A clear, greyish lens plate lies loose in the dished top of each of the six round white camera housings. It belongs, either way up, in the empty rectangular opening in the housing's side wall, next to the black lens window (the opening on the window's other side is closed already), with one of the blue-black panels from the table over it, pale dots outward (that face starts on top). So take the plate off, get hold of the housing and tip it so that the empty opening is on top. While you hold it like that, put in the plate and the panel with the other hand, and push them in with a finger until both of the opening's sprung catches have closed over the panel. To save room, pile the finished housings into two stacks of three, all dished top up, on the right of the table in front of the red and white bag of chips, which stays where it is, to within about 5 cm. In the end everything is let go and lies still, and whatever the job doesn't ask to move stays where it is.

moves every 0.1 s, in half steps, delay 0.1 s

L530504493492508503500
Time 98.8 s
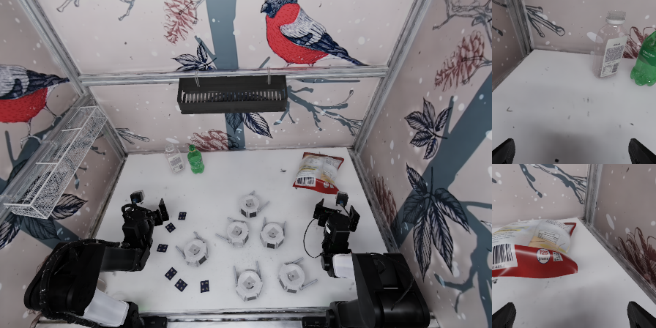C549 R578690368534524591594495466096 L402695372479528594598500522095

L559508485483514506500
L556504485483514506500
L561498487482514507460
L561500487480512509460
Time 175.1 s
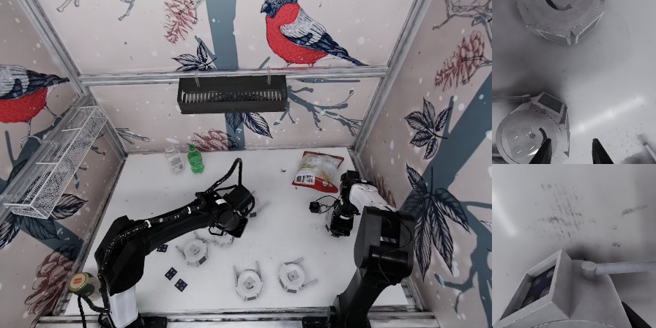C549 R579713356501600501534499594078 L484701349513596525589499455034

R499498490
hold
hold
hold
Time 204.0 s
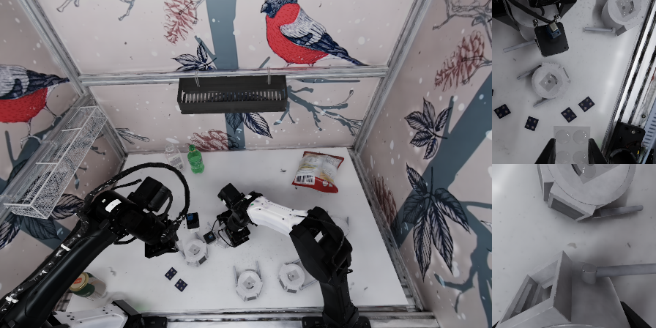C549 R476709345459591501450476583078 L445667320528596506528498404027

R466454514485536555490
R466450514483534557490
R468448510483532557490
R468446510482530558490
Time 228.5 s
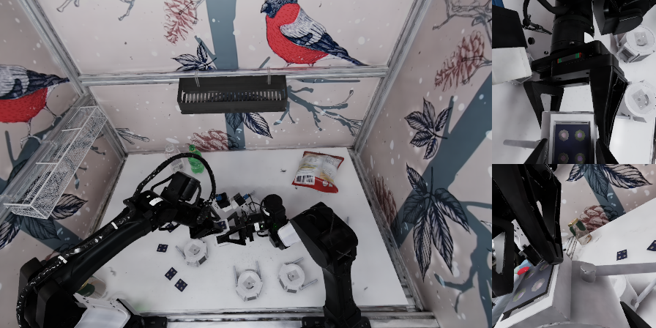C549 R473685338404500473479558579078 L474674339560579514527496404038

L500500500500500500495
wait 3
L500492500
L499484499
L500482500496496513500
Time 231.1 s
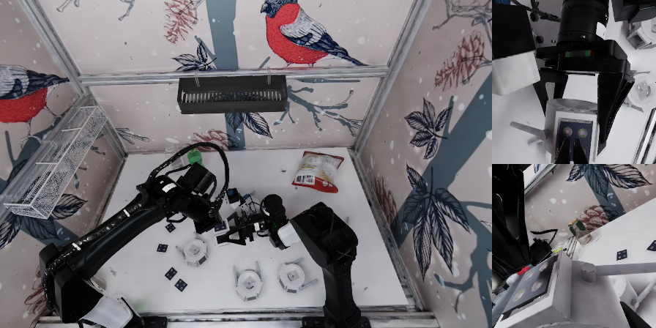C549 R473685338404500473479558579078 L475672339541591512536496407004

R500486503507500504490 L486556489492498511500
R500486503509500506490 L486548489493498510500
R499476504514500508490 L479548485489498514500
R499470507520500511490 L473556479486498517500
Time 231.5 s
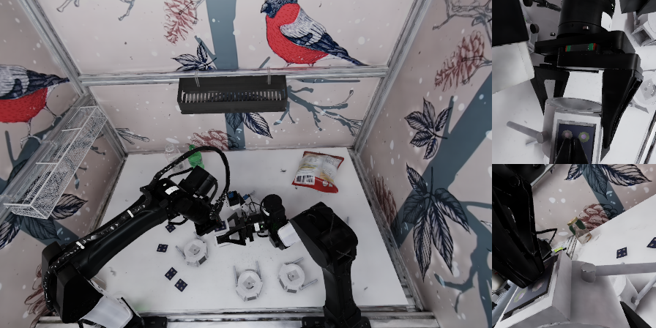C549 R473686338404501473479560577078 L474675339539591512537496407004

R499464507523502511490 L469560475483498520500
R499462507523502511490 L470558473483500520500
R499464507526502514490 L467560471482498521500
R499466504526500514490 L467554473482498521500
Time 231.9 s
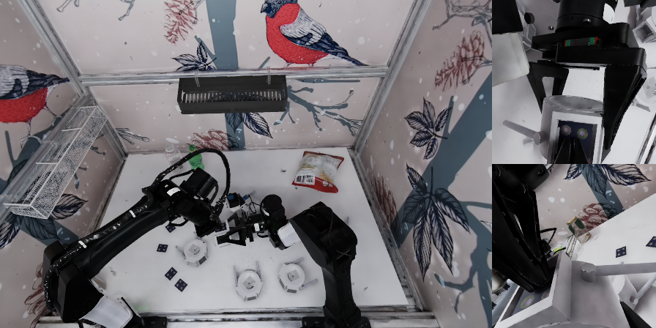C549 R473686338404501473479560578078 L473677339538592511537496407004

R499466504527500515490 L464558471480498523500
R499468504527500515490 L462562468479498524500
R499472504527500515490 L460564466478498526500
R499472504527500515490 L457568464476498527500
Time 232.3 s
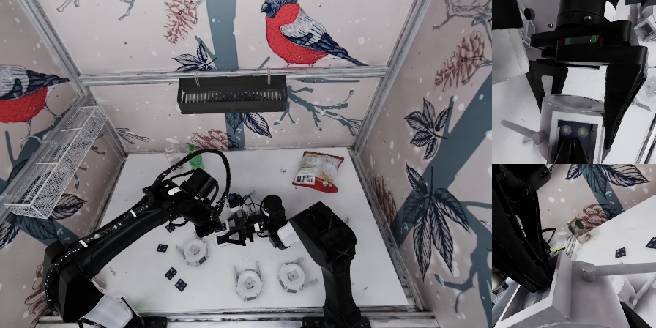C549 R473687338404501474479558578078 L473678339537592510537495407004

R499468504527500515490 L457564464476498527500
R500466503527500515490 L457562464478498526500
R500462503527502515490 L457558464478498526500
R500462503527500515490 L457558464478500526500
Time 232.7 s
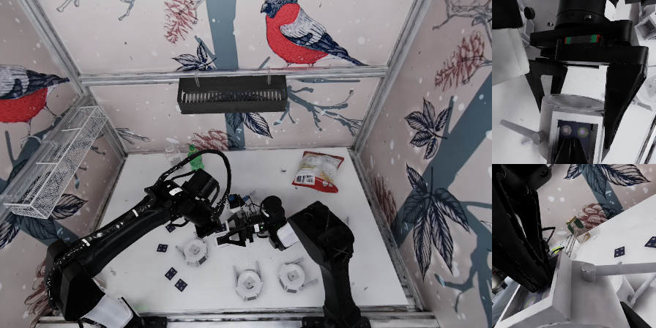C549 R473688338404501474479558579078 L473679339536593510537495407004

R500462503526500514490 L457558464478500526500
R500462503526500514490 L459558462478500526500
R500462503526500514490 L459558462478500526500
R500462503526500514490 L459558462478500526500
R500464503524500513490 L459558462478500526500
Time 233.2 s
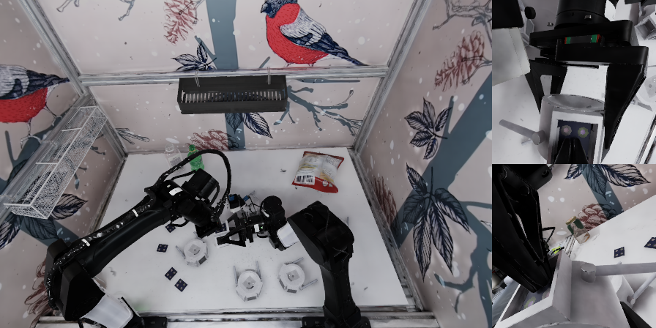C549 R473688338404501474479557579078 L473679339536593510537495407004

R500464503521500513490 L459558462478500526500
R500466500520500511490 L457560461478500526500
R500470500518500510490 L456562462478498526500
R499474499514498508490 L456566462476498527500
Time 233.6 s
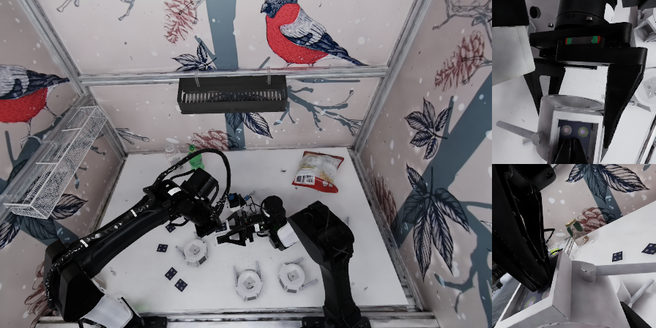C549 R473686339403500475478553582078 L473678339538592511537495407004

R499478499511498506490 L456570462475498528500
R499480499507498504490 L456572462476498530500
R499482499507498504490 L454574464476498530500
R499484499506498503490 L454574464475498531500
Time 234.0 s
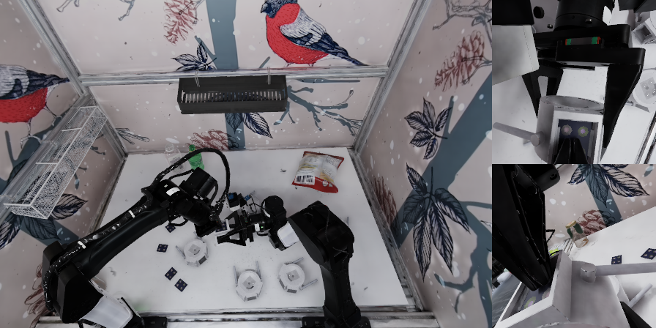C549 R473686339403499475477550584078 L474677339539592511537496407004

R499484499 L454576464475498531500
R500486500 L454576464475498531500
R500486500 L453578462475498531500
R500488500 L453580462475498531500
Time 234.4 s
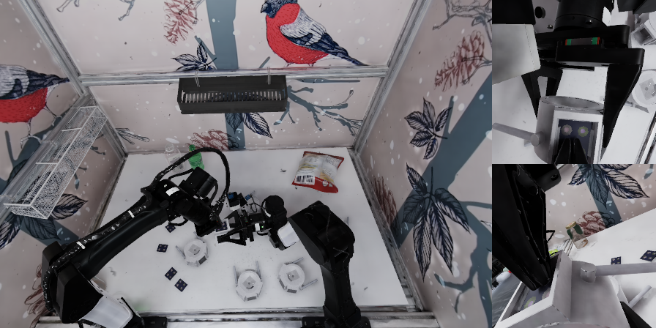C549 R473685339403498475477549584078 L474676339539591511537496407004

R500490500 L450582462473498533500
R500494500 L450584462473498533500
L450588462472498534500
L450590459472498534500
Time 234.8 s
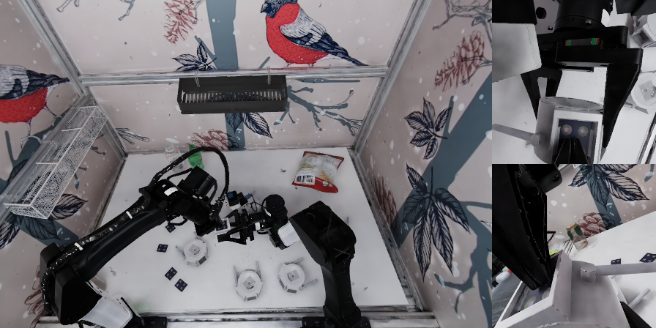C549 R473684340403498475477548585078 L474675339540591513537497407004

L450590459472498534500
R499502496490500496490 L467566471479500524500
R499506496483500492490 L481542482487502513500
R499510496477500489490 L490532487492502509500
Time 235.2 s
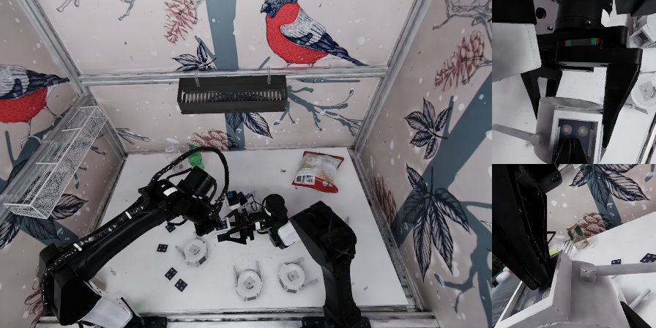C549 R474683340403498475477548585078 L474674339541590513537497407004

R499520493474498489490 L494510492493502507500
R499534493473498487490 L497492494492502506500
R497546492472498486490 L499490496492502506500
R499562490467500482490 L499484499493502507500
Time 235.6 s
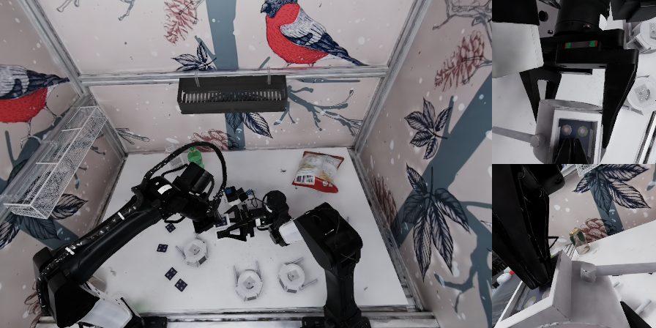C549 R474677340403497474475544586078 L475668340543589515537498407004

R499576490462500479490 L497480497493502507500
R521596496459516473490 L496492499493502507500
R544616504457530469490 L493506496496502507500
R567636512454546461490 L500500480493496510531
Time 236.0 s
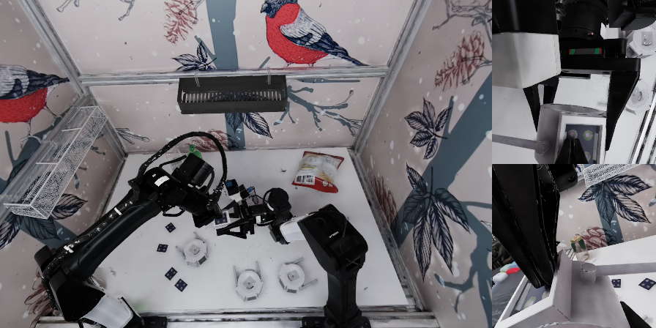C549 R474671339403495475475536590078 L476662340545588514536497407004

R554642514452538461490 L496506484494496511531
R535638510449526464490 L486510494496492513516
R517642503446514466490 L472524503496490516500
R514648500440512467490 L469528503494490517500
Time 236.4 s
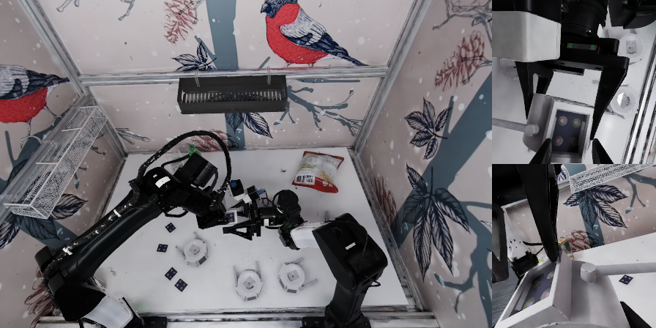C549 R480669341401497488487531594078 L480659337548587513533496406034

R514646497438510467490 L469528503494492517500
R514644497436510468490 L470528502496492516500
R537646505440524464490 L490504487496490513500
R550638510447532459490 L524502459497490506500
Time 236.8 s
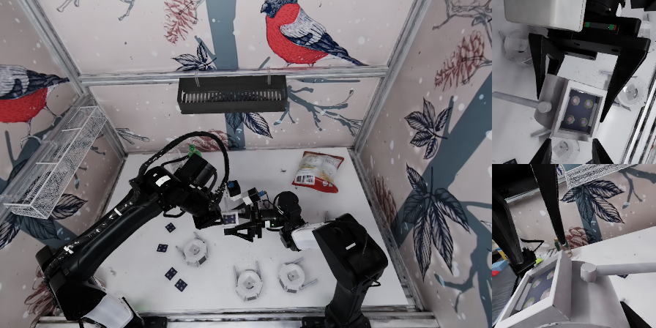C549 R481674341400499491491534594078 L475661338539591514538497408034

R558624512457538458490 L549502439499486501500
R552594509470532462490 L557504436500486497500
R551586505474528461490 L553516440500482494500
R552596501471526458490 L551518449503478491500
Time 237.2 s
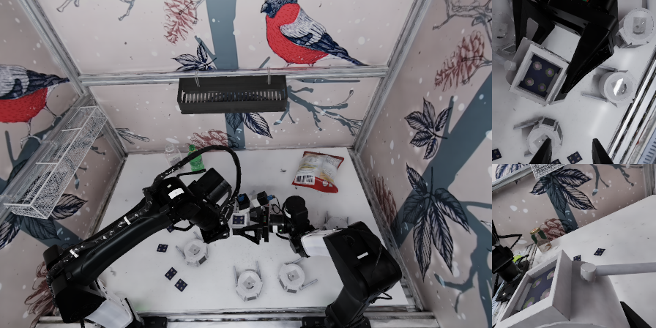C549 R489680345401510509512538592078 L480666328531594511543497410034

R555604495467526456490 L549518453506478489500
R557606491466524455490 L553518452507478487500
R559608488464522454490 L555522456506478486500
R556608485464520454490 L553522460506478486500
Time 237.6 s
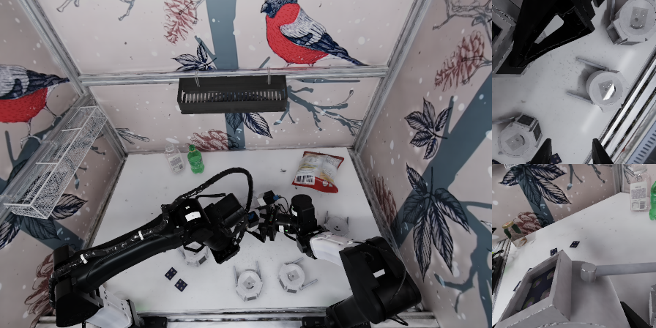C549 R497682348405522524530531590078 L485674318525596513551499414034

R558604484464518454490 L553532463506478486500
R559600483466516452490 L552542464504476487500
R556594483464514454490 L551548466503478489500
R558586484467512454490 L548558471501478490500
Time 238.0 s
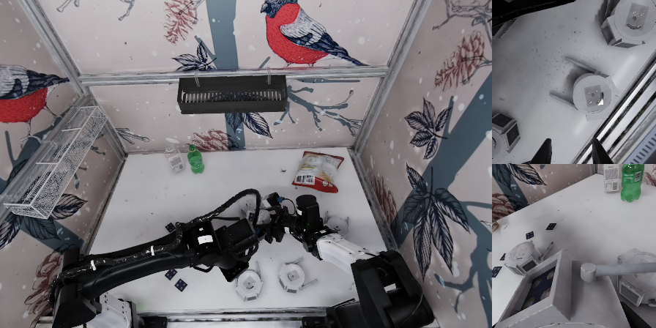C549 R505687351414537535545524586078 L489682311523596517559500419034

R558582481467508454490 L546566476500478492500
R556582477467508454490 L544566478500480492500
R563582475464506448490 L538568481500482492500
R571584474463504444490 L531568486500482494500
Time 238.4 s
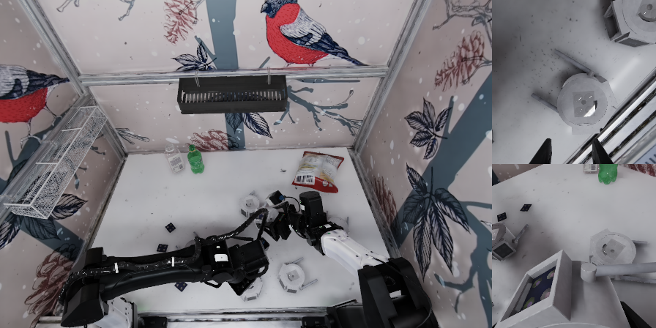C549 R512690354425552541554513583078 L492694306518597518567502426034

R578584475460502438490 L528544491500488492500
R580588470458500437490 L528518497501492490500
R580596461453496434490 L527498498501498487500
R582604454447492434490 L525492497503500489500
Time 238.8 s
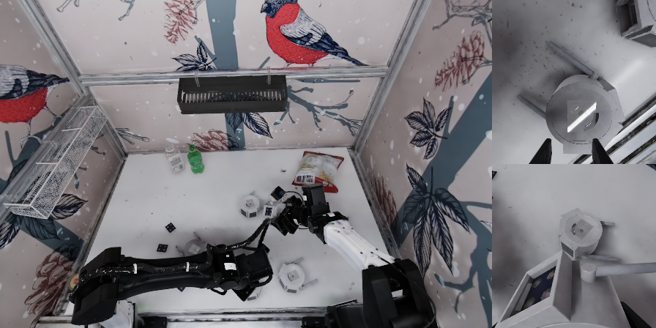C549 R520691359439565545559499581078 L493702305514597519572503430034

R583602450443490435490 L521494496501502490500
R583596447442488437490 L520494494501502490500
R582592443440484438490 L517494494501504493500
R579588440437482441490 L511496494500502494500
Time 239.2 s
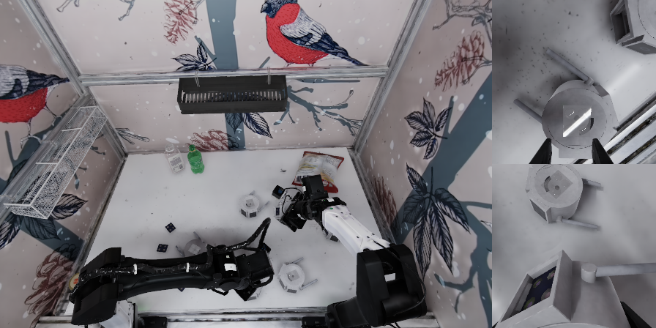C549 R532697363463584539555486582078 L495702305517596520572501431034

R560580433442486457490 L504496496
R556576429442486462490
R550572426442486465490
R548568432442486465490
